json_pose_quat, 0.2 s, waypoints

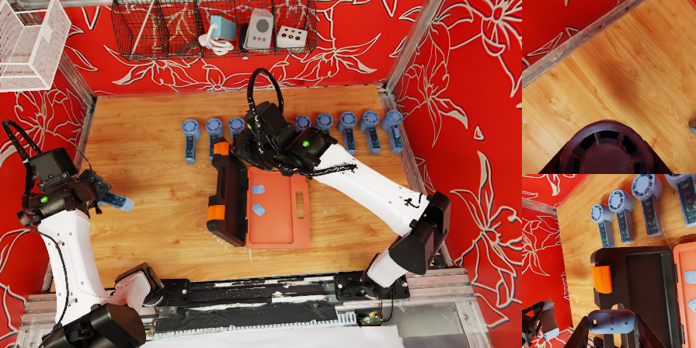R 301 46 255, 45 55 -70, -12 -74 -66, 39. L 226 433 194, 46 32 -83, 75 -64 17, 58. Camera -103 5 888, 47 -1 -88, -3 -100 0
{"right": {"position": [0.301, 0.046, 0.255], "rotation": [0.332, -0.912, 0.139, -0.195], "gripper": 0.039}, "left": {"position": [0.226, 0.433, 0.194], "rotation": [0.045, -0.857, -0.424, -0.290], "gripper": 0.058}}

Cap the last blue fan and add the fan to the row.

{"right": {"position": [0.288, 0.086, 0.300], "rotation": [0.466, -0.844, 0.141, -0.225], "gripper": 0.032}, "left": {"position": [0.245, 0.414, 0.213], "rotation": [0.034, -0.852, -0.439, -0.283], "gripper": 0.018}}
